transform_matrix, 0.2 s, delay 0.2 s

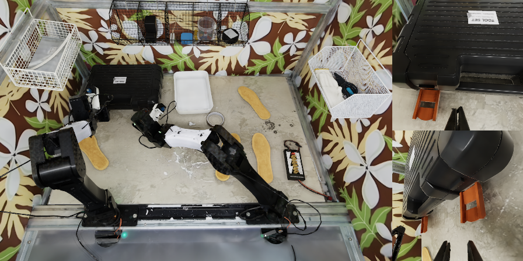R 395 226 67, 72 46 -52, -17 -61 -77, 18. L 438 393 98, 81 2 -59, 4 -100 3, 0. Camera -147 8 871, 52 -3 -85, -2 -100 2
right matrix: 0.673 -0.168 0.720 0.395 -0.645 -0.610 0.460 0.226 0.362 -0.774 -0.519 0.067; gripper: 0.018
left matrix: 0.588 0.043 0.807 0.438 0.050 -0.999 0.017 0.393 0.807 0.030 -0.590 0.098; gripper: 0.000

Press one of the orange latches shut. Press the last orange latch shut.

right matrix: 0.672 -0.170 0.721 0.396 -0.643 -0.617 0.454 0.224 0.367 -0.768 -0.524 0.067; gripper: 0.008
left matrix: 0.565 0.015 0.825 0.407 0.011 -1.000 0.011 0.424 0.825 0.003 -0.566 0.088
